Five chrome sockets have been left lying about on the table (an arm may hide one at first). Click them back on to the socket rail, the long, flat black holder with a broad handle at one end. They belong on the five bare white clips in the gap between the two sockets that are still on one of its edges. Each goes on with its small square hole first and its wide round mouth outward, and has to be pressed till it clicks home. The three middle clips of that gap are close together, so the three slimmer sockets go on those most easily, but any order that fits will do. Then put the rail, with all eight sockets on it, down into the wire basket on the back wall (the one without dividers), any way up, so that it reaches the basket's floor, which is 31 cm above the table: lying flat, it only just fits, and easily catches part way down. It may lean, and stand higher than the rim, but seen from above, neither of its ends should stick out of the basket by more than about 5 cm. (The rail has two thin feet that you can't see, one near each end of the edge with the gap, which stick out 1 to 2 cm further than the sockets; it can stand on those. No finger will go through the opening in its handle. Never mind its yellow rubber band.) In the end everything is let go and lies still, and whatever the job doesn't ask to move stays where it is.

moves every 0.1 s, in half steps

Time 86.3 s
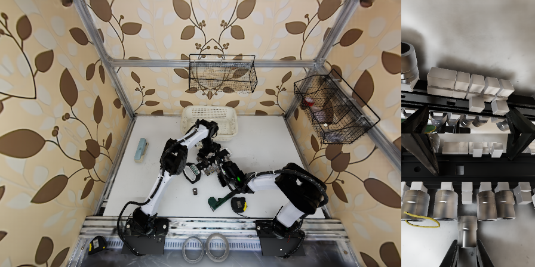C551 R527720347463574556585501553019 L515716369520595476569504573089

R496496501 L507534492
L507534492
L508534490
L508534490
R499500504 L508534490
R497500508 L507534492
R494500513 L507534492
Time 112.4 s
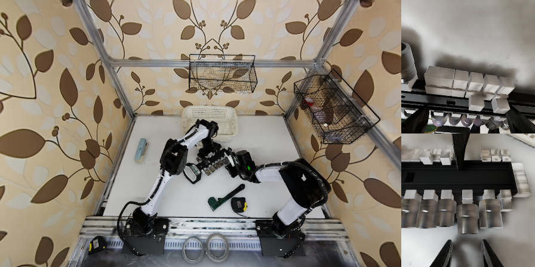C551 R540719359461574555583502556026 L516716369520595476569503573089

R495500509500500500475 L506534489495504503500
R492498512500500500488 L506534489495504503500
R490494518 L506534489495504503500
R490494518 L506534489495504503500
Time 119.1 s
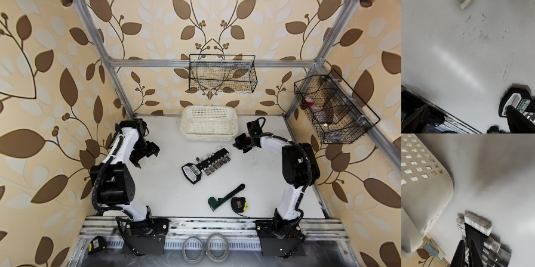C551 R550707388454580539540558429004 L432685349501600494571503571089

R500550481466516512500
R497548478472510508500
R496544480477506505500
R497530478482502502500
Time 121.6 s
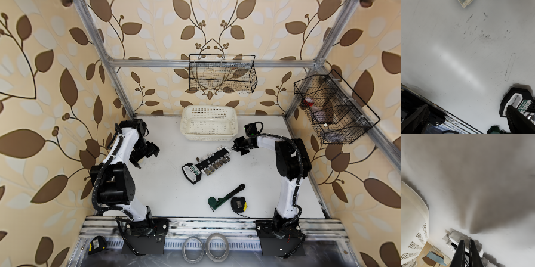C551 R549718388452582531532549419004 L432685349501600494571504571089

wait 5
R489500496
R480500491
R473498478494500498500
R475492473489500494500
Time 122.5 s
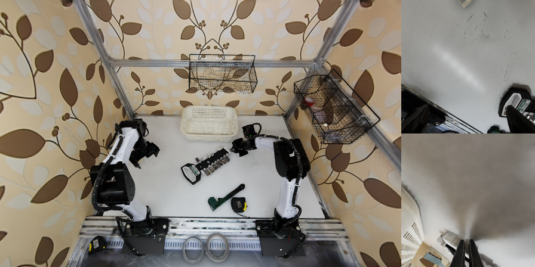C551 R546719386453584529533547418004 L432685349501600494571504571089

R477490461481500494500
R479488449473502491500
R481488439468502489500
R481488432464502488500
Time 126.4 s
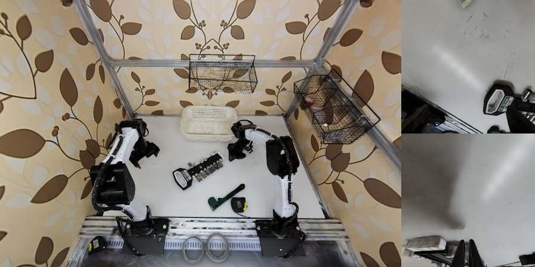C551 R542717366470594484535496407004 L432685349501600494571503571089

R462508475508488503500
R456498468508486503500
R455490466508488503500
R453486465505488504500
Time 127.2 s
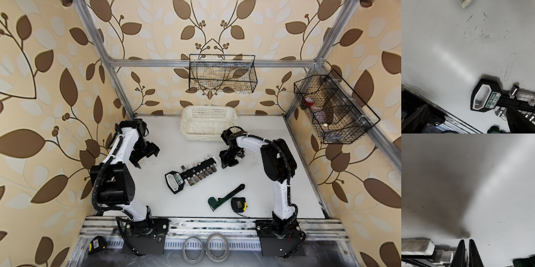C551 R532718356473595483546497411004 L432685349501600494571503571089

R454488461503492505500
R470474477503494505500
R483458494503496505500
R481448525
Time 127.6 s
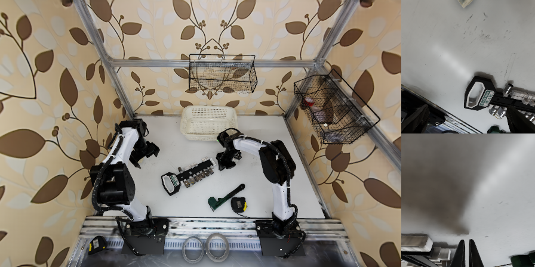C551 R527717352473595482549497413004 L432685349501600494571503571089

R474444546
R470450553
R483486526
R494508506487498496500
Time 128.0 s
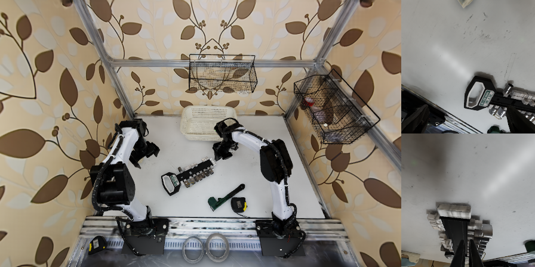C551 R521707362469594489549506413004 L432685349501600494571503571089

R497512501485498493500
R492502512491498497500
R490498516494498498500
R493502508494498498500
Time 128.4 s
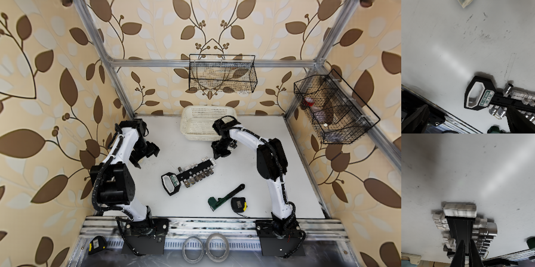C551 R520706364471595486549502413004 L432685349501600494571503571089

R496506507492498497500
R496508505492498497500
R496508507492498497500
R496506507494498498500
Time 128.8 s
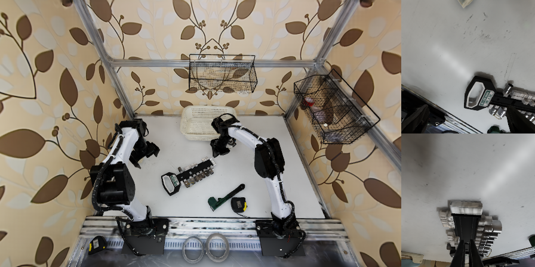C551 R519705367471595486549502413004 L432685349501600494571503571089

R499508504494498498500
R501512498494498498500
R503514497494498498500
R501516496494498500500
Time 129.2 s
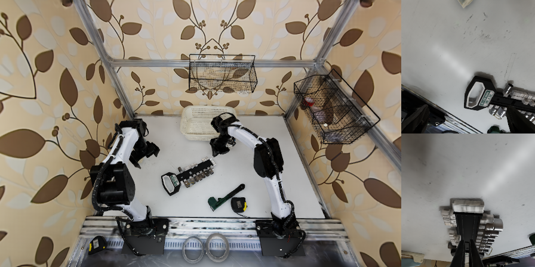C551 R518704367471595485549501413004 L432685349501600494571503571089

R501516498
R501516498
R501514498
R499506497
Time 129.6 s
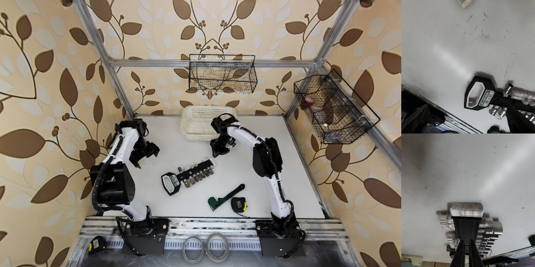C551 R519706367472594483550499413004 L432685349501600494571503571089

hold
hold
hold
hold
hold
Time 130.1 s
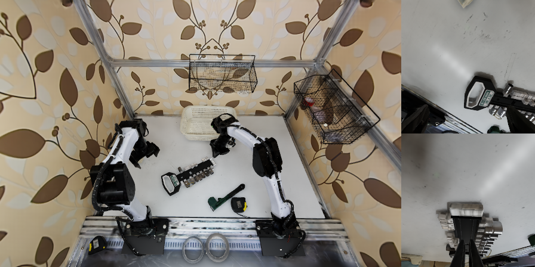C551 R518706367471594482550499413004 L432685349501600494571503571089

R499504504503502499540
R499508508503504499540
R499516508503504499540
R499522508503504499540
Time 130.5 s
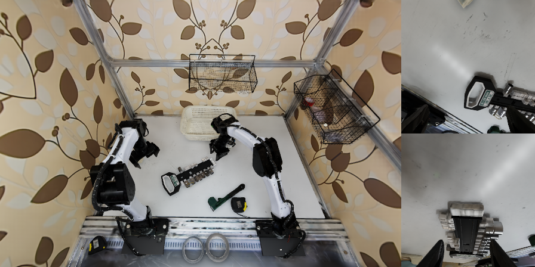C551 R518706367471594483550499413051 L432685349501600494571503571089

R498532506503502499540
R501542503501502498523
R503548499501502498507
R503548499
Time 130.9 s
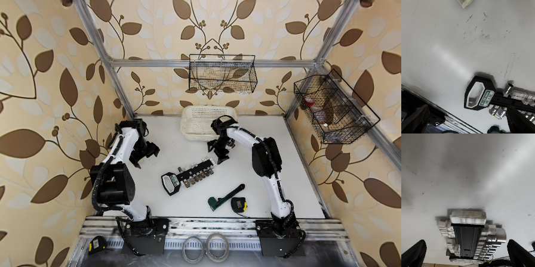C551 R518710367471594483550500413091 L432685349501600494571503571089

R501534503
R500530506
R501528504
R502532501
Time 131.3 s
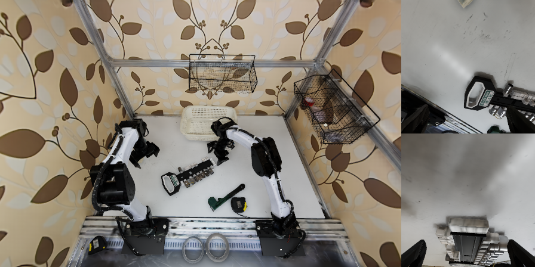C551 R518713367471594484550500413091 L432685349501600494571504571089

R503528499
R502528501
R502528501
R503532499
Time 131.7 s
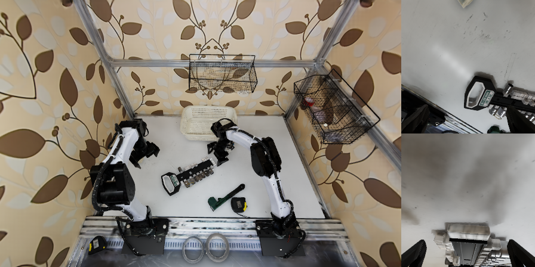C551 R518715367470594484550501413091 L432685349501600494571504571089

R503528499
R504522499
R504518499
R503514499
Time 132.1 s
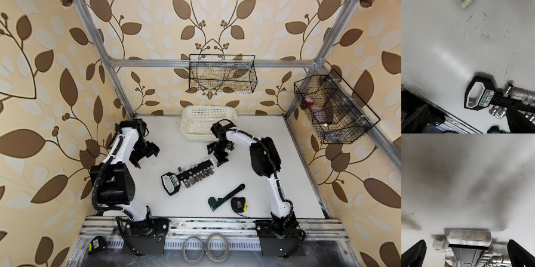C551 R518717367470594484550501413091 L432685349501600494571504571089

R505514497
R505514497
R505512497
R502506501
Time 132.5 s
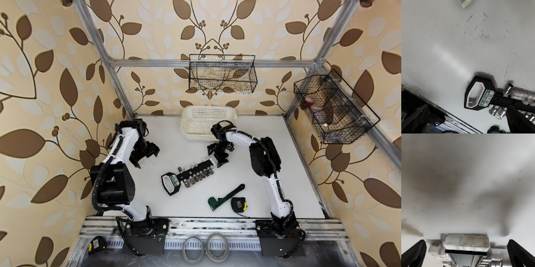C551 R518718367471594483550500413091 L432685349501600494571504571089

hold
hold
hold
hold
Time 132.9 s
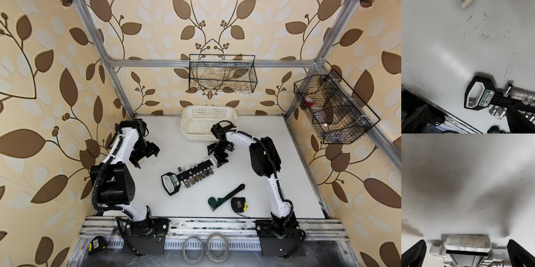C551 R518718367471594484549500413091 L432685349501600494571504571089

R500502500501500498460
R500504500501500498460
R502504501501500498460
R502504501501500498460
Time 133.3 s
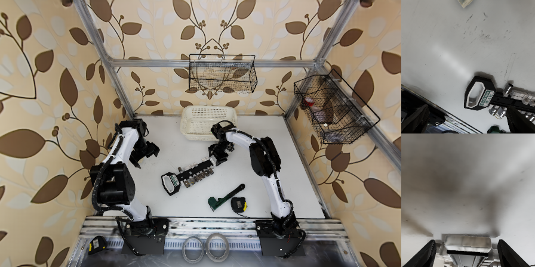C551 R518718367471594484549500413069 L432685349501600494571504571089

R503484499515500507460
R503462499528500516460
R511446499541500522490
R507430511550498527490
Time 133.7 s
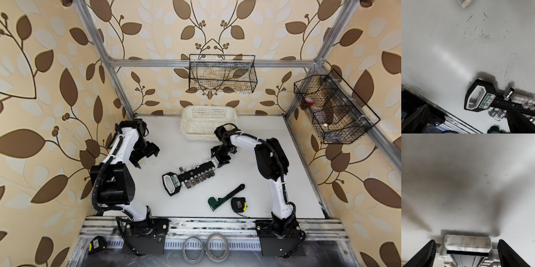C551 R522717363466594491545508411069 L432685349501600494571504571089

R505420529559494531490
R502410545566494535490
R500404555572492537490
R503398560576492538490
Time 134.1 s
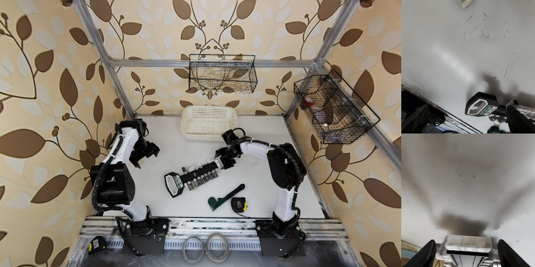C551 R525714361458591506543525413069 L432685349501600494571504571089

R505394567578492539490
R507390572581492540490
R511386575583492541490
R514382578586494539490
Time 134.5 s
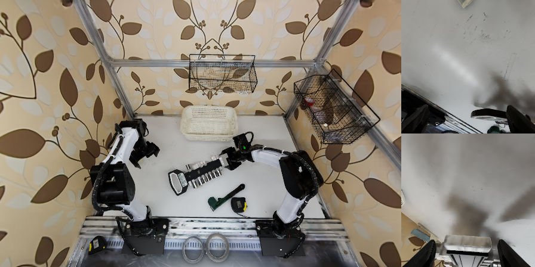C551 R532710363446580527537551423069 L432685349501600494571504571089

R516378577586494539490
R518372578588494540490
R522360573590494539490
R507368566578494532490
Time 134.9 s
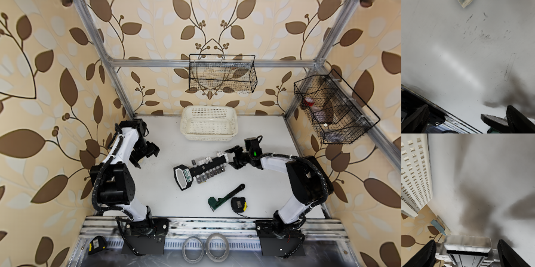C551 R539707367438565544528571435069 L432685349501600494571504571089

R509354560578492532490
R495360553569490527490
R506342546576490532490
R497348541567490527490
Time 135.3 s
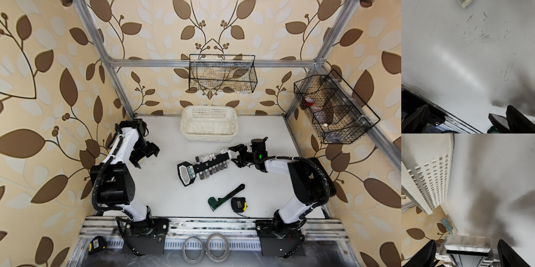C551 R543704371436555554524581446069 L432685349501600494571504571089

R489354534559490524490
R494338532566488531490
R491346527562486529490
R487354521556486529490
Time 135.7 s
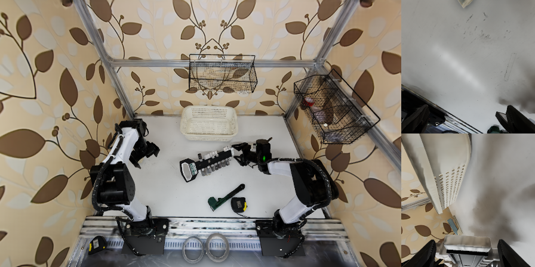C551 R547700373436548560521586454069 L432685349501600494571504571089

R494330525563486532490
R487336521559486531490
R480342514556484529490
R473352510550482527490
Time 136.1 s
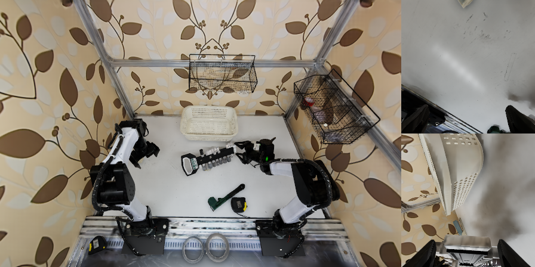C551 R549697375436541565518590460069 L432685349501600494571504571089

R488330511559482532490
R487336508557482532490
R483340507553484530490
R478348508551484525490
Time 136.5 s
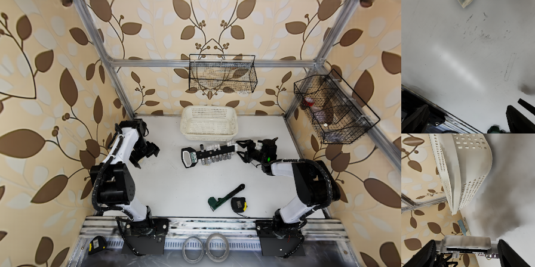C551 R551694376435536567514592465069 L432685349501600494571504571089

R473354504547482524490
R473358504545482522490
R492320516555492525490
R494326519553494524490
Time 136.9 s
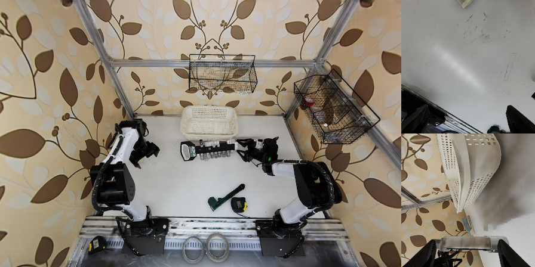C551 R551689376433531568511594468069 L432685349501600494571504571089

R494344519551494519490
R510336533552502520490
R508358528545500515490
R524322542552512515490
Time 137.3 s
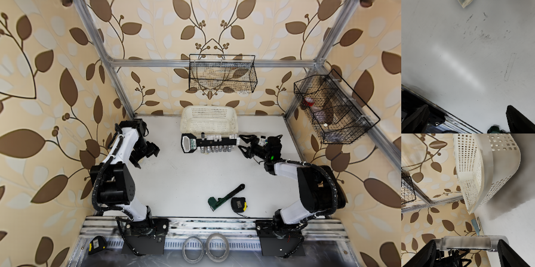C551 R552683378434525571505596471069 L432685349501600494571504571089

R517330537552510513490
R511344529549506512490
R525330538551516513490
R521352530545514511490
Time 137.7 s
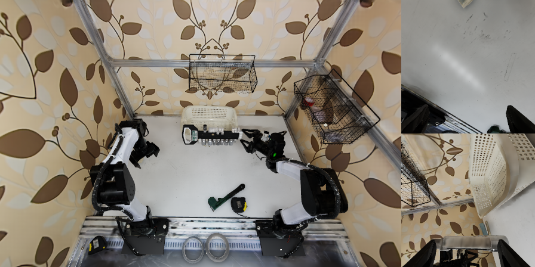C551 R555673382437518575501597478069 L432685349501600494571504571089

R518360527543512510490
R532330536549520512490
R528344530545516511490
R523352527546514509490
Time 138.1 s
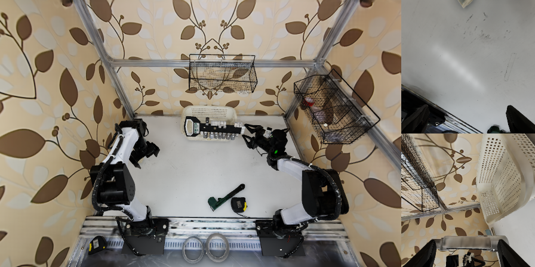C551 R557667385441514580498598481069 L432685349501600494571504571089

R535324533549522510490
R529338527547518510490
R523346520546514509490
R537318527551522513490
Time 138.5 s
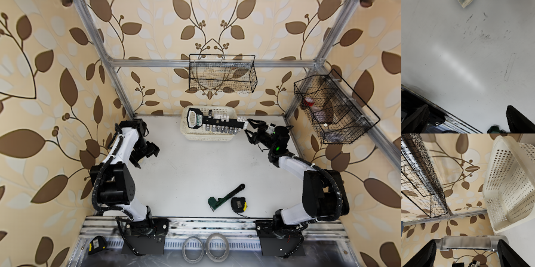C551 R560662389446512583496599484069 L432685349501600494571504571089

R531332521549518510490
R526338517549516510490
R520352509548512508490
R534324518551520511490
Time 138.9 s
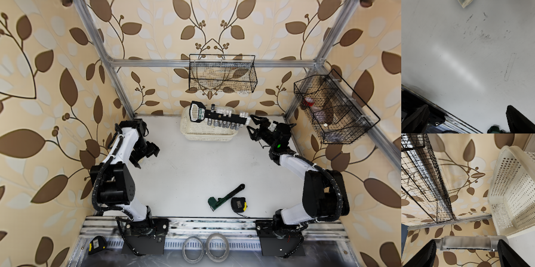C551 R563657392450510586494599485069 L432685349501600494571504571089

R528326516552518509490
R525328513552516509490
R521346505550514508490
R537322517551520511490
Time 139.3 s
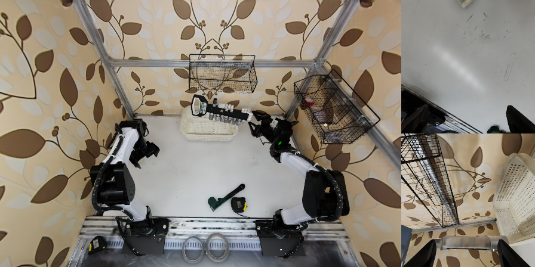C551 R565653394454507589493599488069 L432685349501600494571504571089

R532326513550518508490
R527326509552516509490
R523346501550514508490
R535326514551520511490
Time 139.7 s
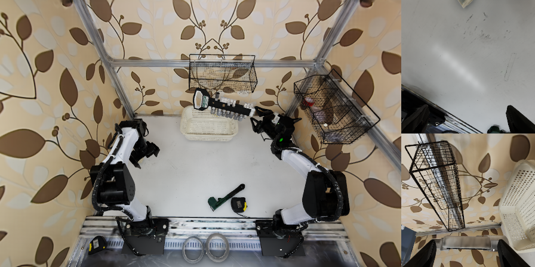C551 R566647397458504591491599491069 L432685349501600494571504571089

R532330511550518508490
R529332508552516509490
R525350502550514508490
R533334513548518508490
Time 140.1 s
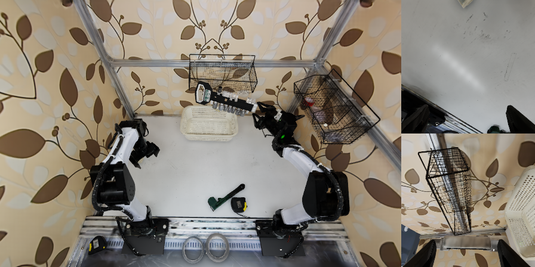C551 R569641399461502592490599494069 L432685349501600494571504571089

R528336511548516508490
R527338509548514508490
R523356499548514508490
R534338511546516507490
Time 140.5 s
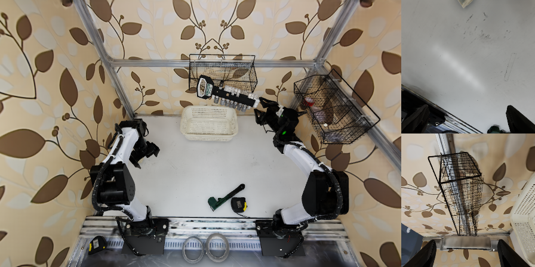C551 R570636401464500593490599496069 L432685349501600494571504571089

R530342510546516507490
R529344508546516507490
R535324514548518508490
R534338511544516506490
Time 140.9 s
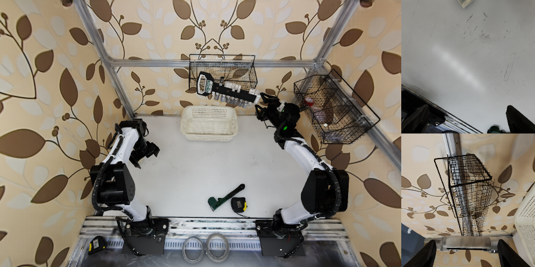C551 R571630405465499594490599497069 L432685349501600494571504571089

R534346507546516507490
R540326511546518507490
R537340508544518506490
R535344503546516507490
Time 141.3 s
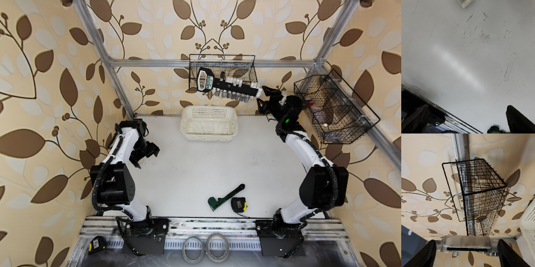C551 R572625408466499594490599498069 L432685349501600494571504571089

R537332510547518505490
R535346508544518506490
R532352505544518506490
R537338508545518505490
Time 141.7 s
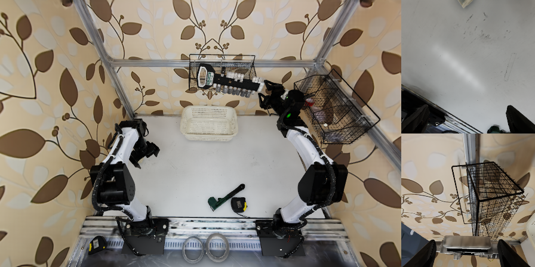C551 R573619411467496594490599500069 L432685349501600494571504571089

R536350506542518506490
R533356503543518504490
R533360515544520502490
R535360541540522499490
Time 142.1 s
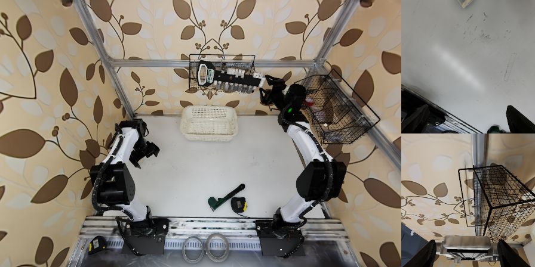C551 R574615414468496595490600501069 L432685349501600494571504571089

R534364537542520501490
R533376539540522501490
R533388534538524500490
R530388542539524498490
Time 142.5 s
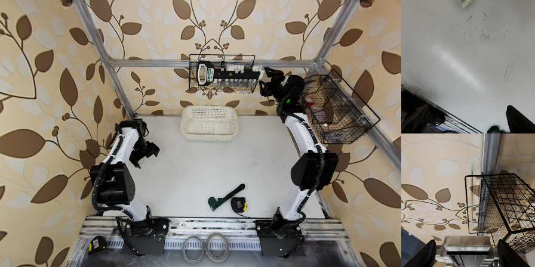C551 R575610425469494595494600504069 L432685349501600494571504571089

R533396526538524500490
R536400518535526501490
R537402517534526501490
R535400520535528501490
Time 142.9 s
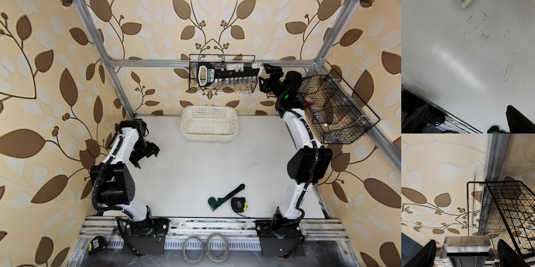C551 R575609430469494595496600505069 L432685349501600494571504571089

R535404516535526501490
R534406511533526503490
R533406509533524503490
R534406507533524503490
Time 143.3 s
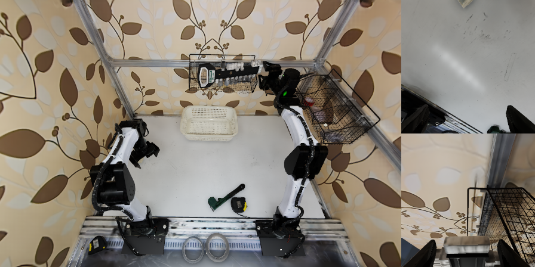C551 R575609434471494596498600506069 L432685349501600494571504571089

R532406506533522503490
R531406502532522505490
R530408498532522505490
R530408491532522505490
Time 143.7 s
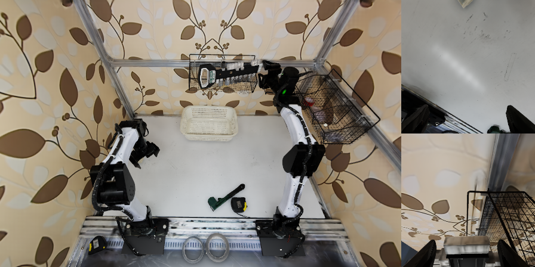C551 R575609437472494596499600506069 L432685349501600494571504571089

R531408489534520505490
R529406489534520505490
R529406489534520507490
R529410489534518507490
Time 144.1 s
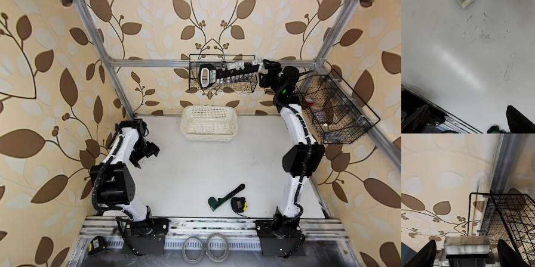C551 R576607437474492596500600508069 L432685349501600494571504571089

R527418488532516506490
R525432489527514507490
R520444492523510506490
R510456491518504504490
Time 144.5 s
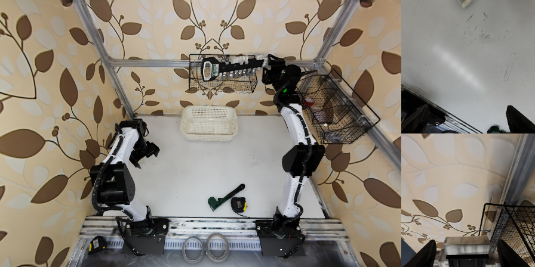C551 R580600437484484597500599516069 L432685349501600494571504571089

R495468490512496502490
R488482492508492501490
R489492494503492499490
R489500496501492498490
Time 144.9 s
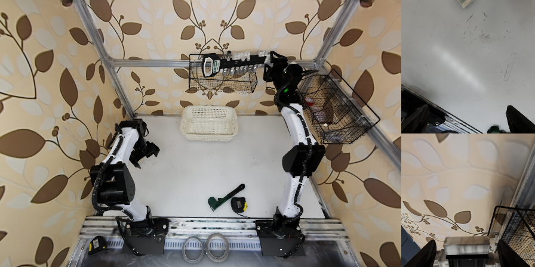C551 R580597436484478596498598522069 L432685349501600494571504571089

R488504498499494497490
R492506499
R496506499
R500506500
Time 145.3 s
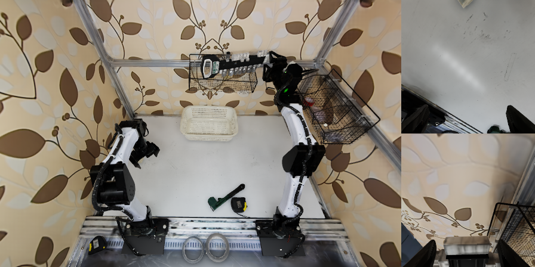C551 R579597436481478596498598522069 L432685349501600494571504571089

R500506500
R500506500
R500506500
R502506501
R502504501
hold
